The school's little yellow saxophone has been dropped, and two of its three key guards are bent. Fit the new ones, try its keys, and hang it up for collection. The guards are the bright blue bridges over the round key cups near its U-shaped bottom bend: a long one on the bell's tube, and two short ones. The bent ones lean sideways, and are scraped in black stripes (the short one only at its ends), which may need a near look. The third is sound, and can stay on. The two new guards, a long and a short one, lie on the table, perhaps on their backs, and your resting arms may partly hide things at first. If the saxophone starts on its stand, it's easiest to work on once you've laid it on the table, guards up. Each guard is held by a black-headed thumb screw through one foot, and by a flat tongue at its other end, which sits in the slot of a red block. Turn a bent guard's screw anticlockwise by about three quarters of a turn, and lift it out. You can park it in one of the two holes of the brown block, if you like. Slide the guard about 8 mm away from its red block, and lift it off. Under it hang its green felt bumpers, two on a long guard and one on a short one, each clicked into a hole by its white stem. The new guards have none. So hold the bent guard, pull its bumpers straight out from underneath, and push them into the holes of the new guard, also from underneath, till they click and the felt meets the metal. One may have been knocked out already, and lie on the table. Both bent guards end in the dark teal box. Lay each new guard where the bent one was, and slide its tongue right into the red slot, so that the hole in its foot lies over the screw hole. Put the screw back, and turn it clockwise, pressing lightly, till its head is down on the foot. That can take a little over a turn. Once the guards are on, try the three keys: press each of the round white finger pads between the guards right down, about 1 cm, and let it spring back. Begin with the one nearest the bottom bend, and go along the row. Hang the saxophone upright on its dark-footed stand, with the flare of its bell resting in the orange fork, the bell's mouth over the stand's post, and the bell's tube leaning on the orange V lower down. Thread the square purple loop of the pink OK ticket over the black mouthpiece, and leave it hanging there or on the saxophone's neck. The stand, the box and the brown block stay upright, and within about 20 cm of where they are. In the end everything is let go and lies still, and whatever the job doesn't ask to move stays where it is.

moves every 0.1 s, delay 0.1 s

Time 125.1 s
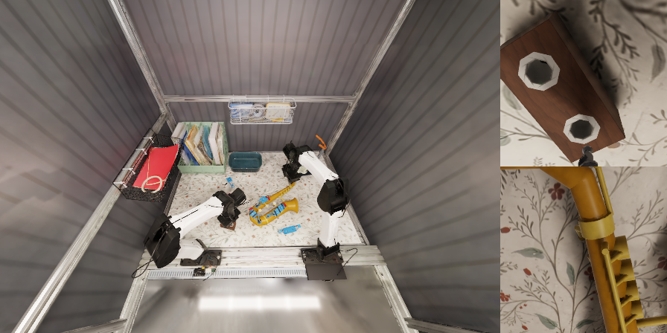C551 R557690378495600504532505405050 L473704320501600500571499571015

L496505499
L497506500
L499504501
L500502501
hold
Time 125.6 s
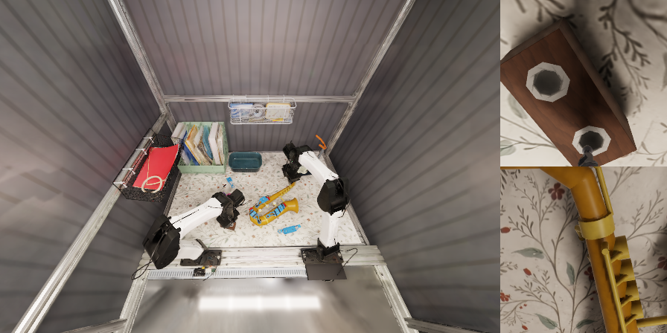C551 R557690378495600504532505405050 L472706319501600500571500571015

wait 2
L501503501
L501506500
L501509500
L501510500
L502507500
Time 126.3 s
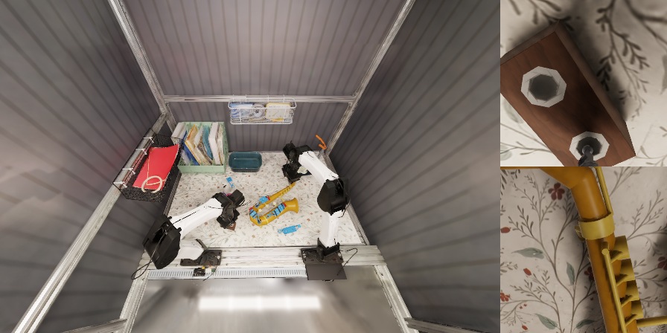C551 R557690378495600504532505405050 L472708319501600500571499571015

L502505500
L501504500
L500504500
L500504499
L500504499
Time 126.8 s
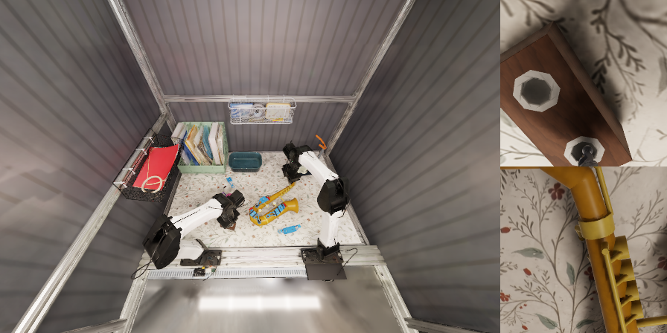C551 R557690378495600504532505405050 L473708320502600501571498571015

L499503499
L499502499
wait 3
L500501500
L500502500
L500503500
L500503500
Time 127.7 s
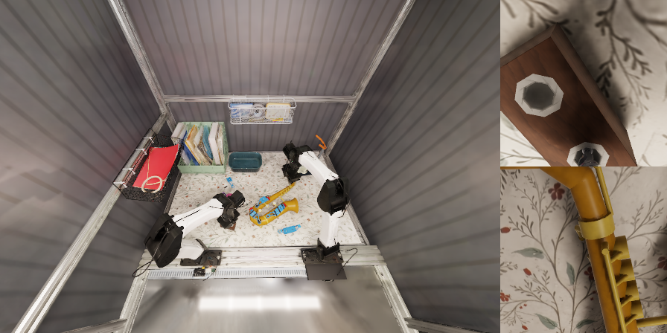C551 R557690378495600504532505405050 L472709320501600500571499571015

L501503500
L501504500
L501506501
L501507501
L500509501
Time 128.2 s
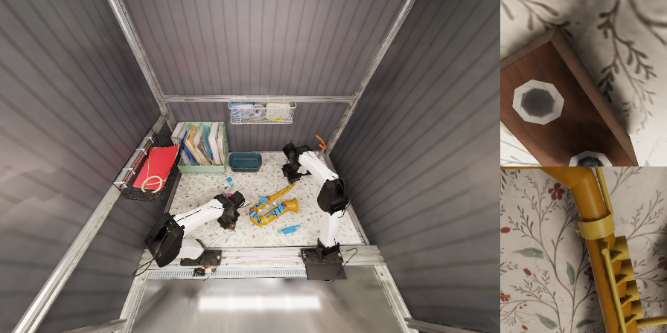C551 R557690378495600504532505405050 L472711319501600500571499571015

L500508501
L501505501
L501502500
hold
hold
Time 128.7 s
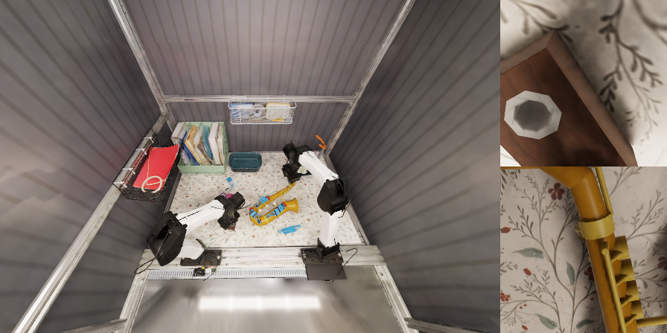C551 R557690378495600504532505405050 L472714319501600500571499571015

R507489493502501501500 L500500501500500500515
R514478486504502502500 L500500501500500500515
R516472483505503502500 L500500500500500500513
R519466482506504502500
R520467481506505502500
R519476480503504502500
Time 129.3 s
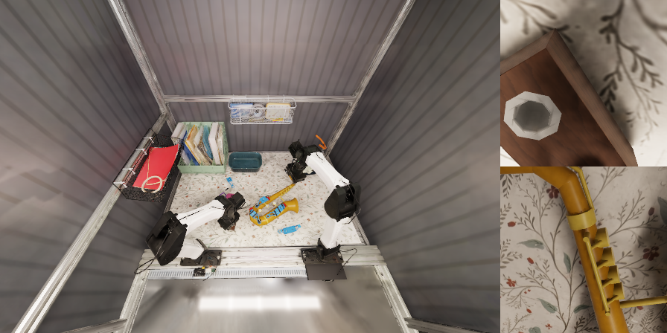C551 R561681373493599511529513405050 L472714319501600500571500571028

R522472477504505502500 L502483501500501500500
R524467475505505502500 L503467502500502501500
R517476480503504502500 L511457508502509502500
R509487487 L518454512504516503500
R502501495 L513468506502515504500
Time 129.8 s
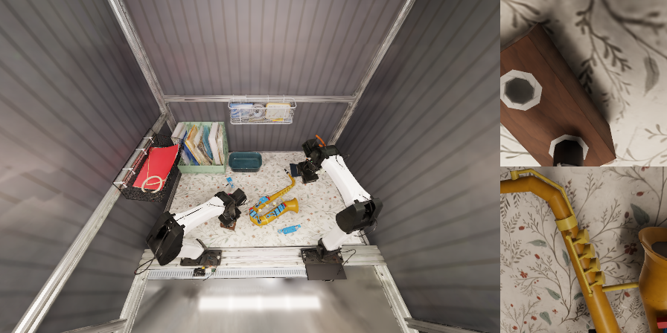C551 R569667365492598520523521405050 L475705322501600502573498568028

R499507500497500500500 L512476505501517506500
R499506501 L512478507501520507500
R499506501 L520474511503524507500
R499506501 L525473514504526506500
R499504501 L525476511504526507500
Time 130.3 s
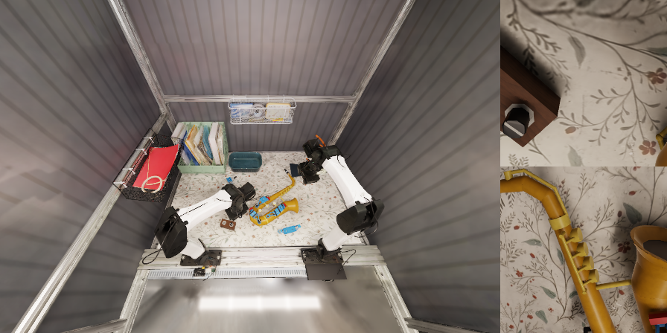C551 R570668364492598519523520405050 L484696327498600507587498549028

L524480510504526508500
L524482508504526508500
L525483508504526508500
L527485508504526508500
L529486507505527508500
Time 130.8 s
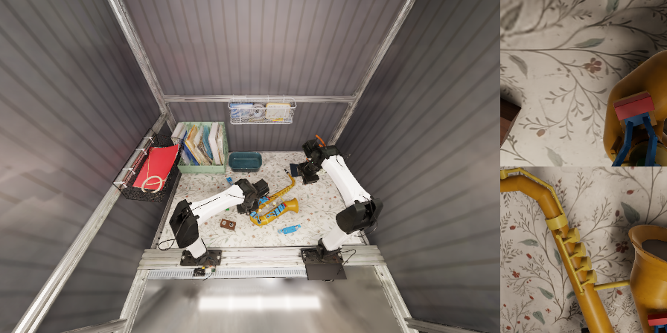C551 R569668364492598517523519405050 L495689331494599514598503520028

L529488505505527508500
L530488504505527508500
L530489503505526508500
L531489503506526508500
L531490501506526508500
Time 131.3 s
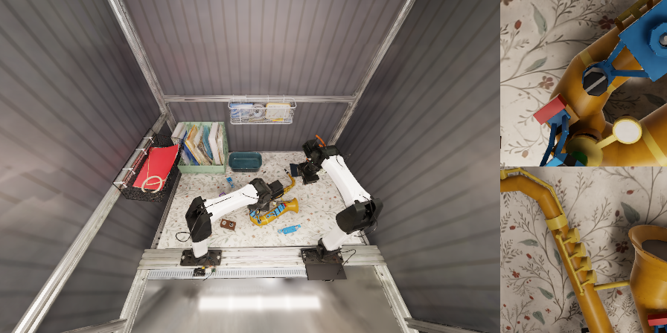C551 R569668364492598517523519404050 L509686333492597523599511488028

L532491500506526508500
L533492498506526508500
L533493497506526509500
L532493495506526509500
L531494494506525509500
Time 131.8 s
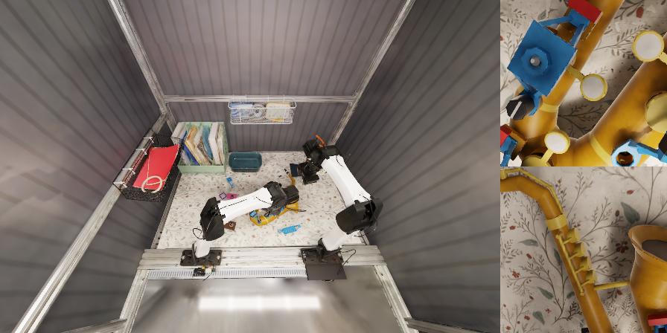C551 R569668364492598517523519404050 L523684332493595532589520459028

L520495496505518507500
L518495496505516507500
L516496496504515506500
L519496496504514505500
L516497495504512504500
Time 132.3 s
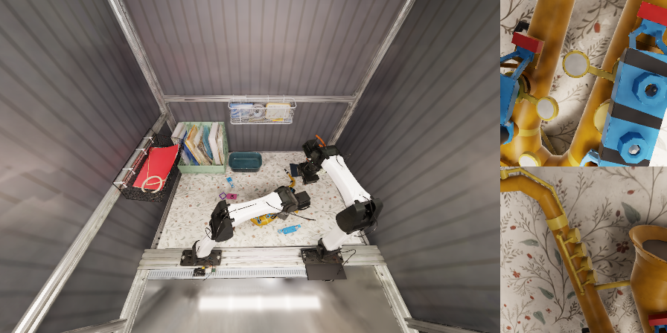C551 R569668364492598518523519405050 L532684330494592538576529442028

L512499497503510504500
L509501499503508503500
L509502501503507503500
L510504501503507502500
L512504500503507501500
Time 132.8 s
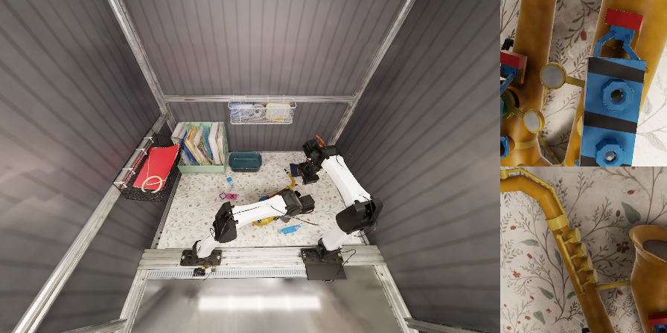C551 R569668364492598518523519405050 L535685329493591541568534435028

L514504500503507500500
L512503500502505500500
L510503500502504500500
L508501501
L508498501
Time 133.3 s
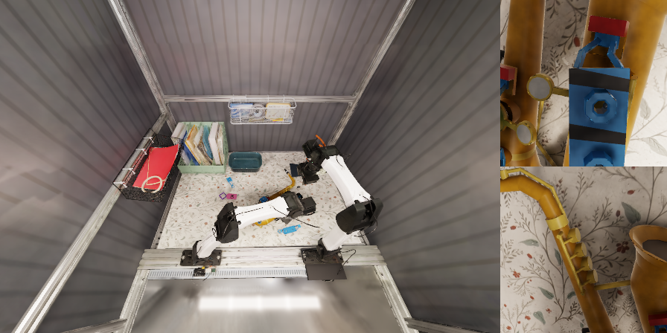C551 R569668364492598518523519405050 L537687329493590542563536432028

L507498500
L507498500
L507498500
L505498500
L503499501
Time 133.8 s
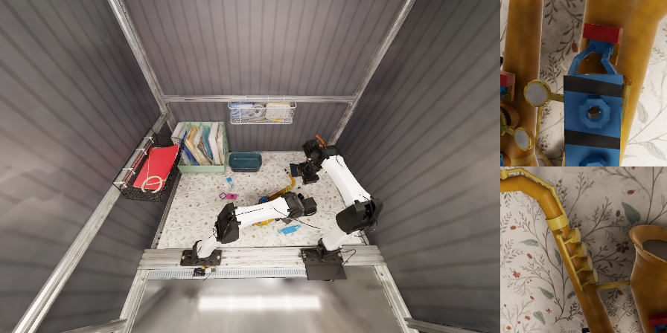C551 R569668364492598518523519405050 L538686329495590543562537431028

hold
hold
hold
L499507504500499500530
L499513508500499501530
L498519510500500501516
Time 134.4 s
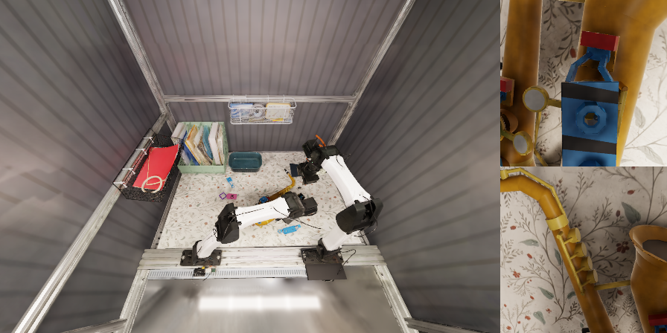C551 R569668364492598518523519405050 L539686329496590544563536431050

L497523510
L496520509
L497515509500499501500
L497513508
L495514507
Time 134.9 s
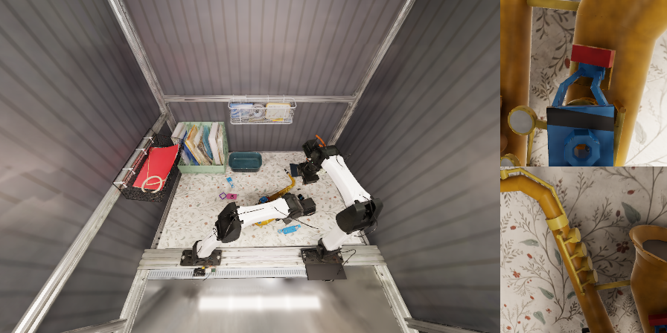C551 R569668364492598518523519405050 L540691331497589544562537430058

L494515507
L493515508
L494514508
L494512507
L494510505
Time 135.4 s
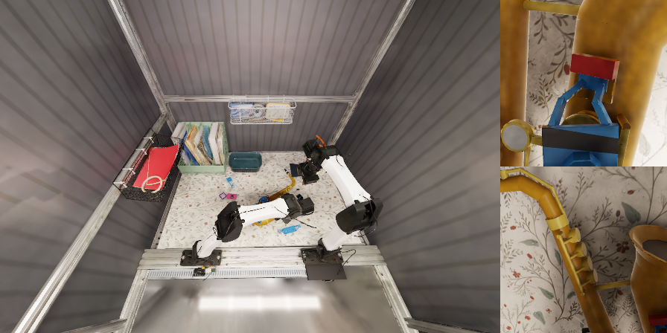C551 R569668364492598518523519405050 L540695333497589545562537431058

L494509503
L494508502
L493507502
L493507502
L494506502
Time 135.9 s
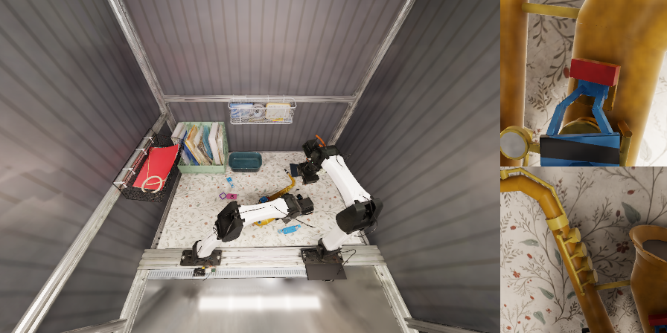C551 R569668364492598518523519405050 L540696334496589545562537431058

L497503501
L499501500
hold
hold
L499501499500501501460
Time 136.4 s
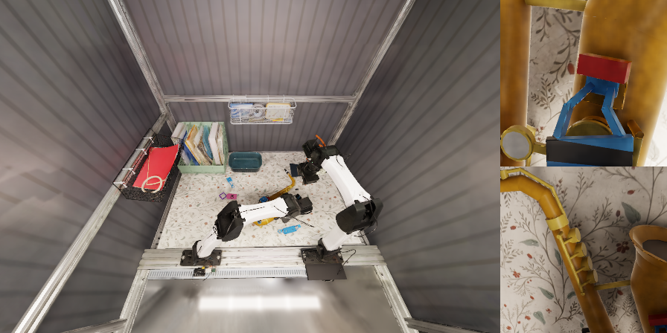C551 R569668364492598518523519405050 L539697334495589544562538431058

L499501499500501501460
L500501499500501501460
L500500499500500500469
L500500500500500500469
L500500500500500500469
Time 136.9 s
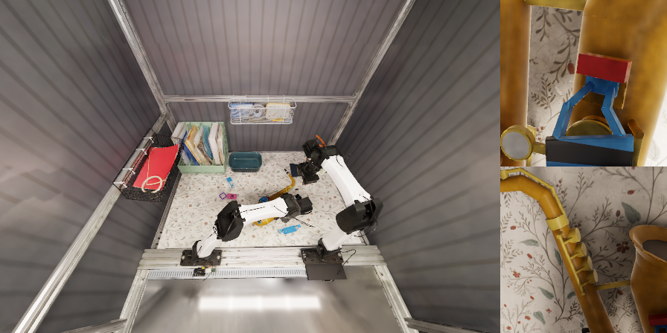C551 R569668364492598518523519405050 L539697334495589545562538431031

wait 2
L498501499
L496501498500500502490
L494501496
L493501494
L490501493
L488501493
L488501493498500502490
L488501493497500503490
L488501493497499503490
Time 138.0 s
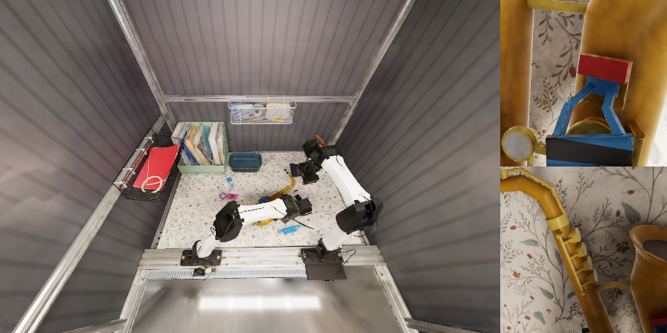C551 R569668364492598518523519405050 L539697334496588547561539431031

L489501493497499503490
L489501493497499503490
L489501493496499503490
L489501493496499503490
L489501493496499503490
L490501492496499503490
L491501494497500503490
L492501496498500503490
L492501498498500503490
L493501500499499503490
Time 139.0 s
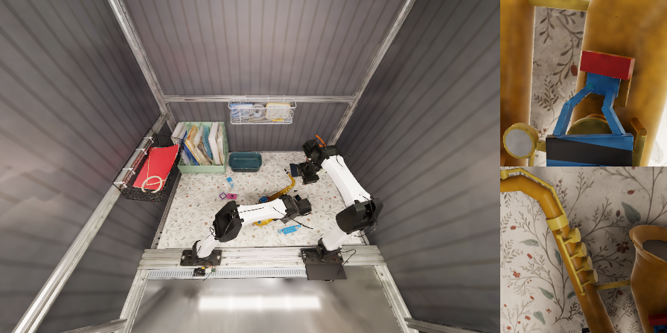C551 R569668364492598518523519405050 L538697334496588547561539431031

L492501497499500503490
L491501494499501503490
L489502493499500503490
L487502493498500503490
L489502494498500503490
L492502495498500503490
L493501495498500503490
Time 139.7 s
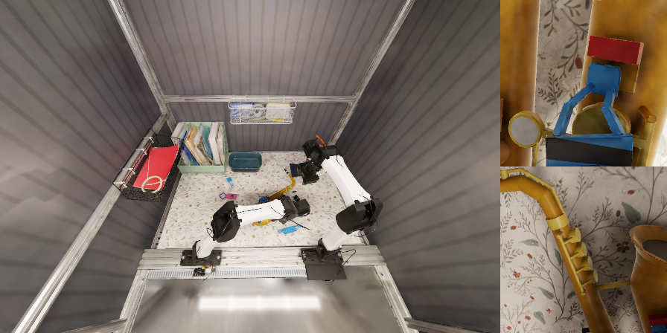C551 R569668364492598518523519405050 L536697334496588547561540432031

L494501495498500503490
L494501495498500503490
L494501495498500503490
L494501495498500503490
L494501496498500503490
L495501496498501503490
L496501497
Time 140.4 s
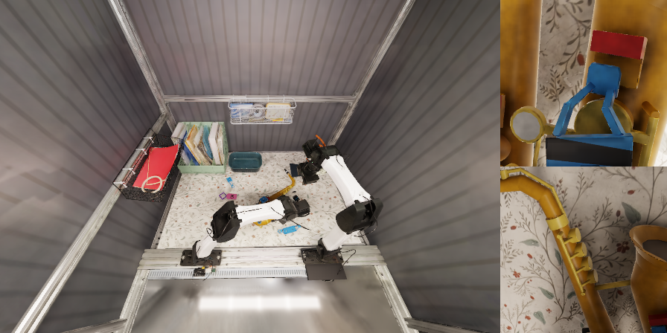C551 R569668364492598518523519405050 L536697334495588548561540432031

L496501497
R514499499501506505490 L498500498499500501490
R528499499502512510490 L500499500
R536498498504516514494 L500495502
R533495494505515517500 L501491504500499500490
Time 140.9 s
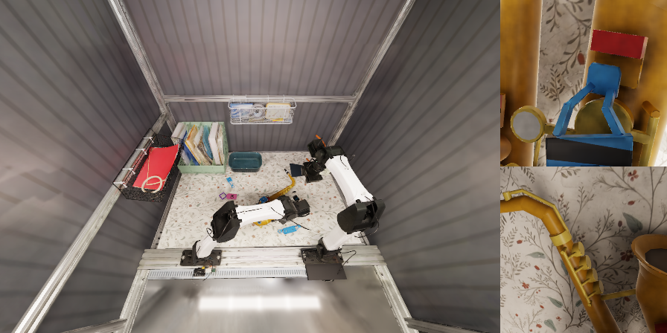C551 R576669365490598519513520403041 L535697333495588547561540432031

R519491495510511520500 L502478505
R511490496513508521500 L505466507502499497490
R502489496517504521500 L506462519500495491490
R497486498520501520500 L506464530498490484490
R493483499523498519500 L506473541496487478490
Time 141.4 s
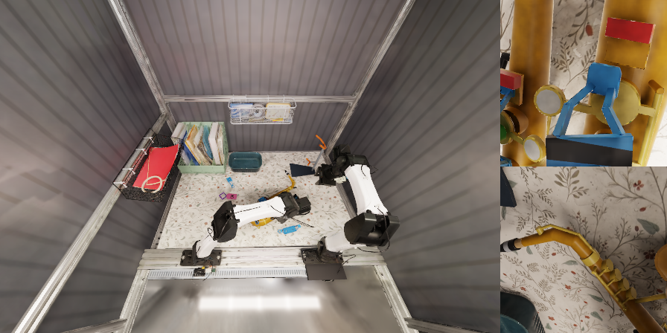C551 R589667363476591533487531406041 L532690332490591541560538430031

R491481500525497518500 L506477547496484474490
R489480499527495516500 L510474547497485470490
R487479498528493514500 L515468546500486466490
R485478497529491512500 L516462548502486464490
R484477495530490511500 L515459551504486463490
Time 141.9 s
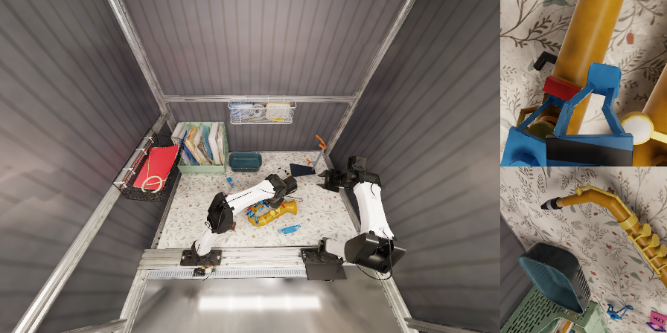C551 R589663360462574556477551417041 L525689344496597525577518439031

R483478493531489509500 L514457554505486463490
R483478490531488508500 L512455555506487463490
R485481495525489505500 L517459544509491469490
R485482493525488503500 L519458543510492469490
R484484489526487502500 L519456545511491468490
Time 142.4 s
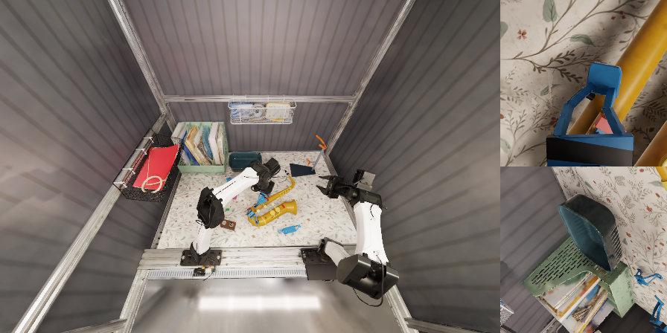C551 R586659355452551571475570433041 L519684357517597517589493455031

R482488482529486502500 L521453548511491464490
R480486478531485501500 L520450552511489463490
R478487477532483499500 L521447552512489462490
R478489475532483497500 L525444549513491461490
R475493475531481495500 L526443546513493461490
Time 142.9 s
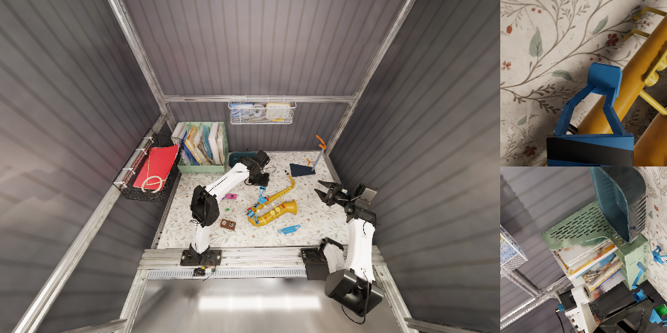C551 R582658348444529578478585453041 L519681366539591515589467468031

R473496475529479494500 L526439546514493460490
R478494482523482494500 L524442540516495467490
R475497484521481494500 L522439538516496467490
R471500482521479493500 L520436538516497466490
R463503482521476492500 L517432538515497463490
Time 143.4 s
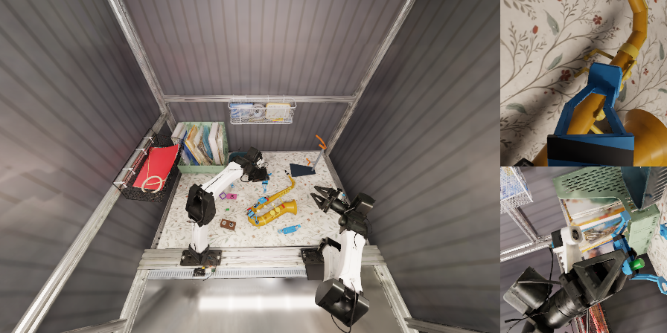C551 R575659342433512573487595473041 L522678372561578515579443478031

R470499485516480494500 L513436535516497469490
R468498487516480494500 L513433533517499468490
R465499488515479495500 L511428530517501466490
R470503490511482496500 L510432526518501471490
R469503490511482496500 L505429526518501470490
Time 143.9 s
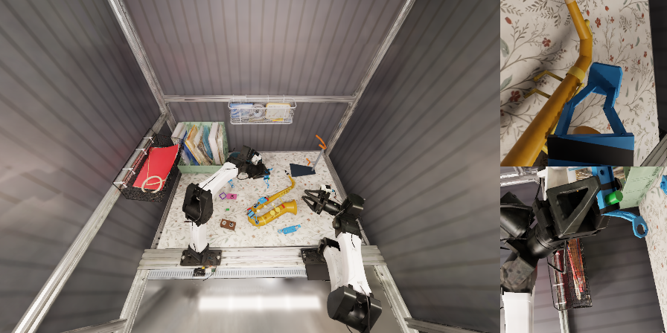C551 R562660337416506555497599484041 L523673377578561515563424486031

R467502490513483496500 L502426523519503469490
R457503486514479496500 L498424519519505466490
R469503489512486497500 L498429518520504472490
R483501494511492498500 L500433515521503477490
R481500501510497499500 L500433508520506476490
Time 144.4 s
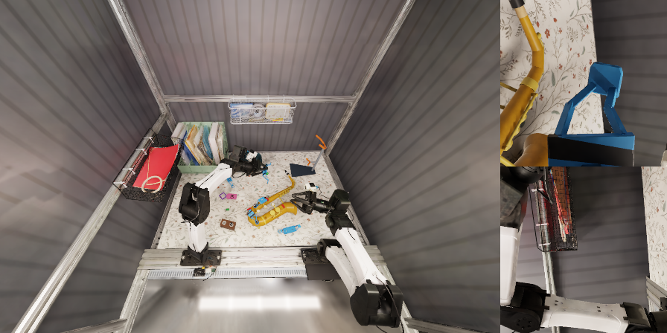C551 R549662333406506533503599490041 L521667381590542513544411490031

R469501504509497500500 L495433503519508472490
R473501503507497500500 L498442489516511470490
R487500504506501500500 L502449480514513469490
R500497504507504501500 L512455471514512473490
R500495500507502501500 L518456469514510476490
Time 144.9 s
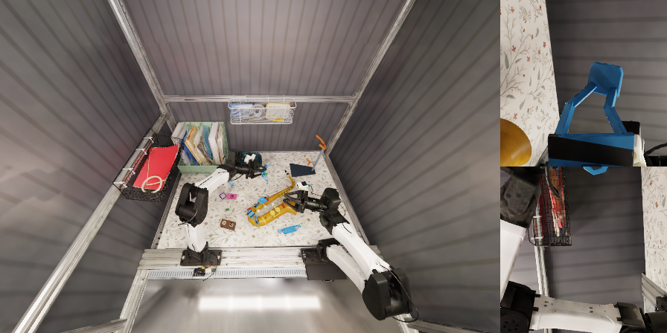C551 R541663335405507530504600492041 L520667376597523504523403497031

R499496497506500501500 L523456467515508479490
R499498496505499501500 L523456466515507480490
R499499496504499500500 L519457466515505480490
R499499497503499500500 L515458470514503481490
R499499498 L510455480516502482490
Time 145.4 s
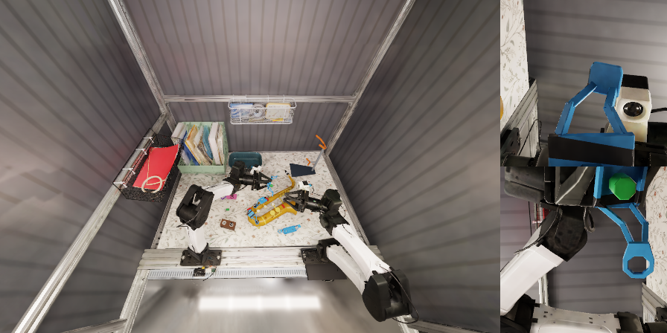C551 R541662335406505532504600496041 L528673360599511492512401509031

L507452484517501482490
R499501498 L505451487518500483490
L504455485517500484490
L504455487517499484490
L502455490517498485490
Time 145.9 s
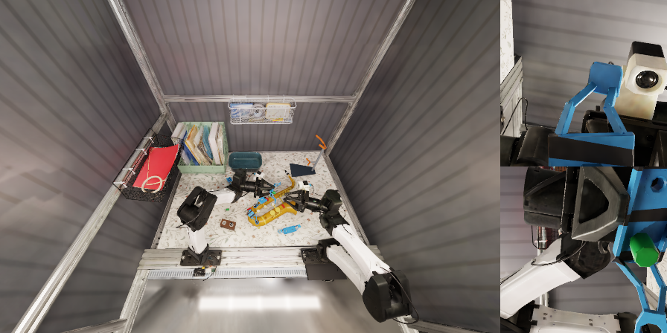C551 R541662335405504532504600498041 L531674351599505488507401515031

L501455493518498485490
L501455495518498485490
L502455495518498485490
L502457495518498485490
L502458495517498486490
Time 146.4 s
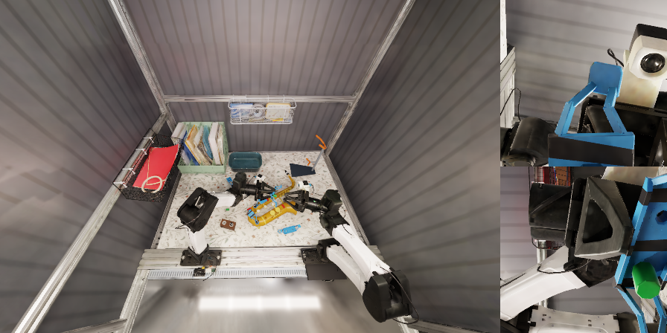C551 R541662335405504532504600499041 L531674347599503486505402517031

L501457498518498486490
L500457500518497486490
L499457502519497486490
L499458502519497487490
L500457502519497487490
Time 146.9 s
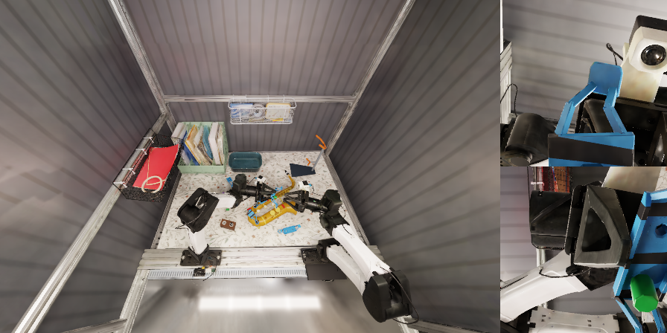C551 R541662335405504532504600498041 L532674345599502486504402519031

L500458502519497487490
L500460502518497487490
L500466502516498489490
L500473502513499491490
L500479501511499493490
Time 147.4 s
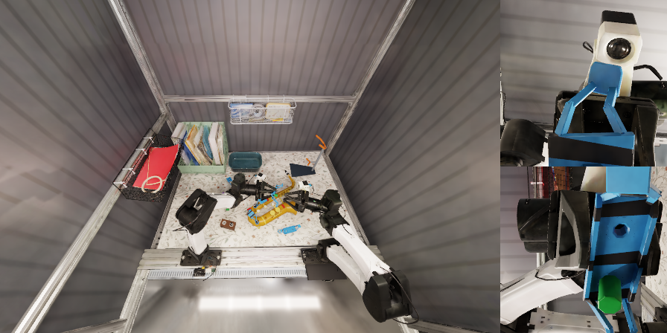C551 R541662335405504532504600498041 L532669346599497488499401511031

L500483501509500494490
L500486501507500495490
L500491500505500497490
L500496500503500498490
hold
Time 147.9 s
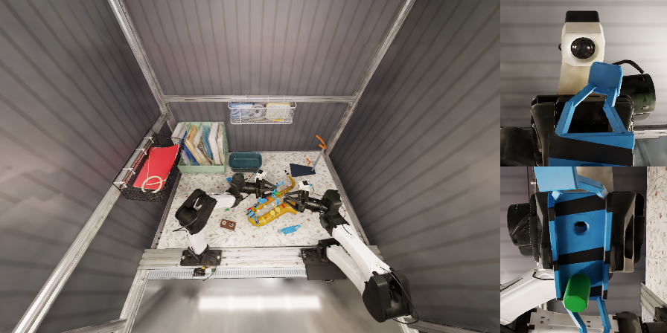C551 R541662335405504532504600498041 L532664346599493488493400503031

hold
L500503500
L500503500
L500503500
L500503500
L500503500
L500503500
L500503500
L500503500
L500503500
R495499504501500500500 L500503500
R489498507502499500500 L500503500
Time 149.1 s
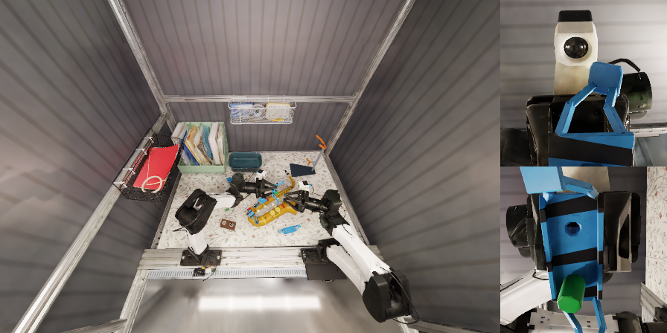C551 R541662335405504532504600498041 L532663346599492488492400501031

R486497510503499500500 L500503500
R487495513504501500500 L500503500
R491489512506502501500 L500502500
R492484511508503501500 L500502500
R493483511508503501500 L500502500
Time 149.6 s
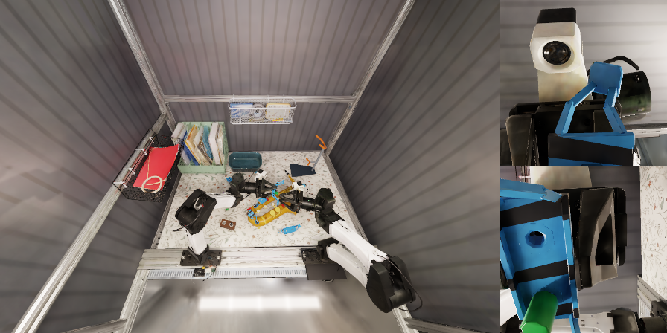C551 R536666336404507529505600495041 L532663346599492488492400502031

R493484510507502501500
R493486510507502501500
R492487510506502501500
R492486509506502502500
R495485509506502502500
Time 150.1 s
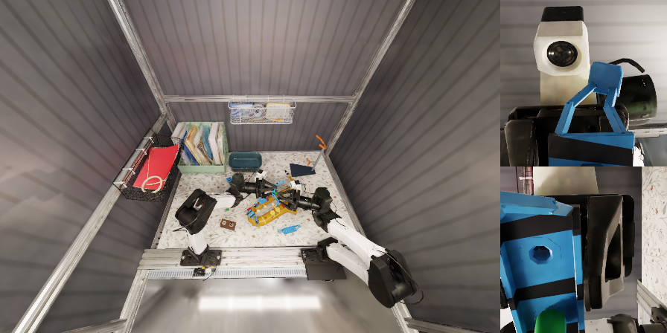C551 R532665337405507529506600496041 L532663346599492488492400502031

R498485508506502502500
R500485507505502502500
R499486506505501502500
R499486506505501501500
R499486506504501501500
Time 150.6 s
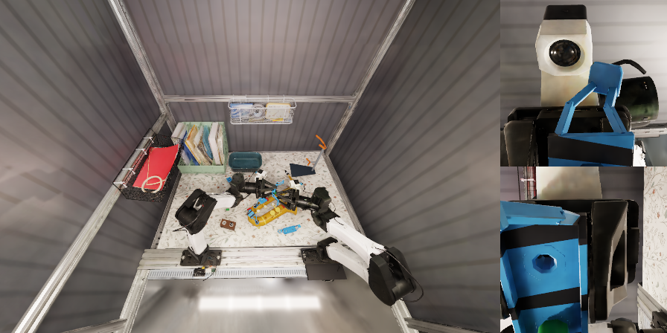C551 R532665338405506530505600498041 L532663346599492488492400502031

R500488505504501501500
R500494503
hold
hold
hold
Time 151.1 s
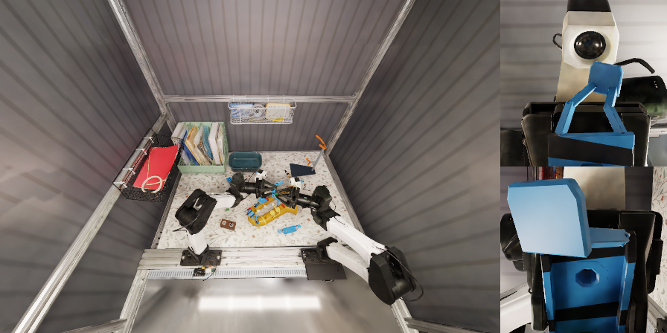C551 R531662339405504531504600502041 L532663346599492488492400502031

hold
R500500500500500500460
R500500500500500500460
R500500500500500500483
R500500500500500500488
